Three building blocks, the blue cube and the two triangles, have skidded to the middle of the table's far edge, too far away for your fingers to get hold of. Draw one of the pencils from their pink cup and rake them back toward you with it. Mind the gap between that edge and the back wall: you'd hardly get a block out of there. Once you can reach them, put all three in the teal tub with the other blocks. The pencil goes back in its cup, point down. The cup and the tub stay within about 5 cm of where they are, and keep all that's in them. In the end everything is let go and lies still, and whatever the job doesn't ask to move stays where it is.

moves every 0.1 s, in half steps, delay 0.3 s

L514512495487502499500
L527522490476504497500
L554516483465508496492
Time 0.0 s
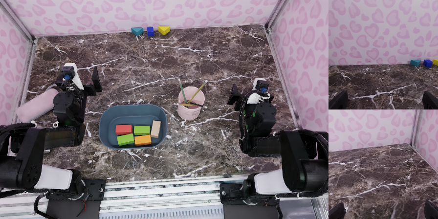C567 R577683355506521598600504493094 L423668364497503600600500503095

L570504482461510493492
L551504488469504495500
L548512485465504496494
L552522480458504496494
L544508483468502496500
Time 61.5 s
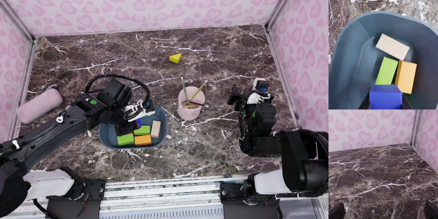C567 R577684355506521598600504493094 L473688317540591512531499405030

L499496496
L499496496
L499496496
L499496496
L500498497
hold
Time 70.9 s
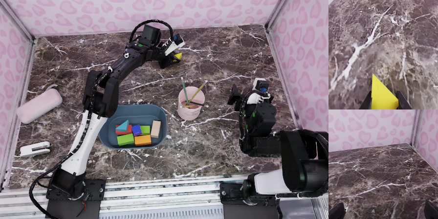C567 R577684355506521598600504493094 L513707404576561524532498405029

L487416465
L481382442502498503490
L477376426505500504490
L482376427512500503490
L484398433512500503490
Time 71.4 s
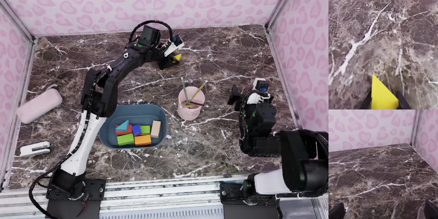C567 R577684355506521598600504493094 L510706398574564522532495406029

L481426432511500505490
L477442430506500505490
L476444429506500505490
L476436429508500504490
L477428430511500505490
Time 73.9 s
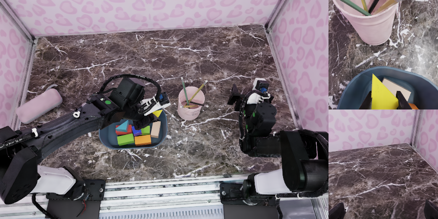C567 R577684355506521598600504493094 L490686324558580517529499404029

L488492479
L487492478
L490490483
L490488490
L495486496
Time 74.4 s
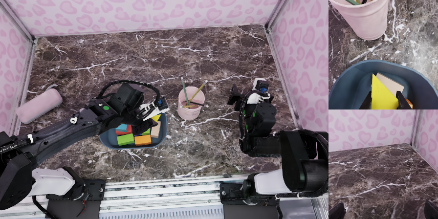C567 R577684355506521598600504493094 L489687320557581516530498405029

L493486497
L494486499
L493486497
L496488498
L496494498
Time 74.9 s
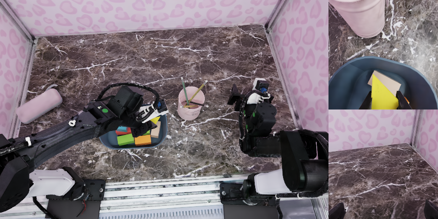C567 R577684355506521598600504493094 L488687319557581517530498405029

L496500498
L498502497
hold
hold
hold
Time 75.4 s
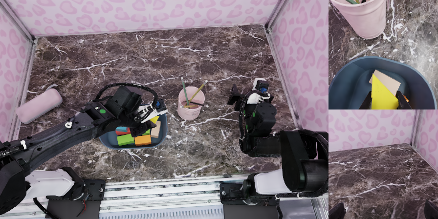C567 R577684355506521598600504493094 L488686319557580518531499405029

hold
L504514502
L509530506502502499490
L509544506
L510552507
L509554506
L509552506502500499490
L510532507
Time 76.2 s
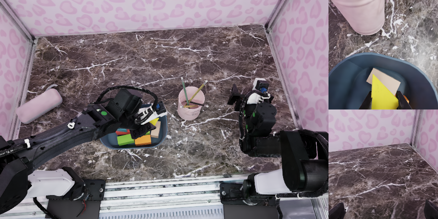C567 R577684355506521598600504493094 L487691318556581517531498405029

L513516511
L511504512505500497516
L510504510503500498516
L506506508502500499512
L505508507
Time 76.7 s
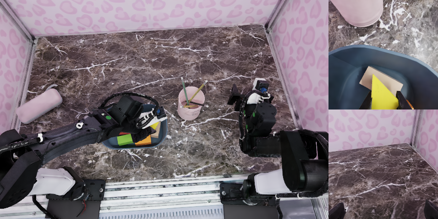C567 R577684355506521598600504493094 L488697318556581517531499405031

L503508505
L502506503
L499484498498500501500
L494464495497500502500
L494428495
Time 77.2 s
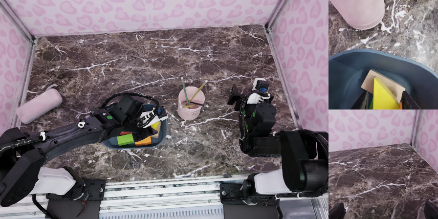C567 R577684355506521598600504493094 L488698318556581517531499405043

L496390498
L493368497502500499534
L484370492500500500534
L477398485497500502536
L476420483495500506518
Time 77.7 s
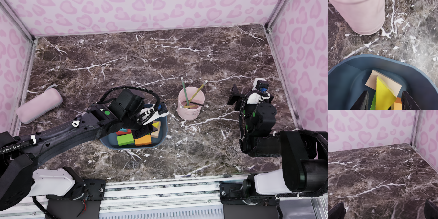C567 R577684355506521598600504493094 L489685320557580518531500405059

L477454482495502506509
L481474487493502505500
L484488487
L487486492
L492482496
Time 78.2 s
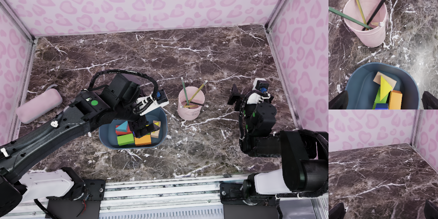C567 R577684355506521598600504493094 L488671319557580518531499405094

L495480496
L498480497
L500482497
L500490497
hold
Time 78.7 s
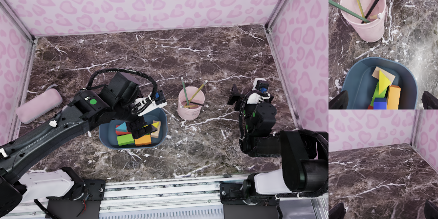C567 R577684355506521598600504493094 L487670318556581517531499405094

hold
hold
hold
hold
hold
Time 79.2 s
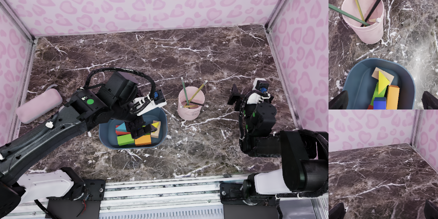C567 R577684355506521598600504493094 L487669317557581516530498405094

hold
hold
hold
hold
hold
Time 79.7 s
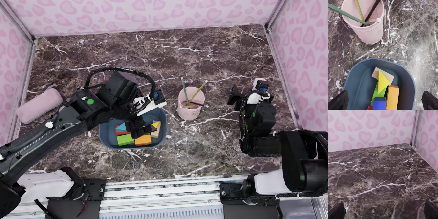C567 R577684355506521598600504493094 L487669317557581516530498405094

hold
hold
hold
hold
hold
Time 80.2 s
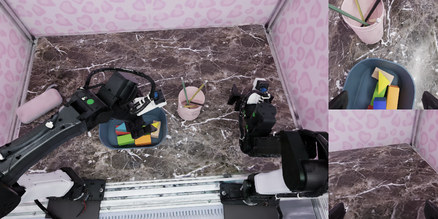C567 R577684355506521598600504493094 L487669317557581516530498405094

done
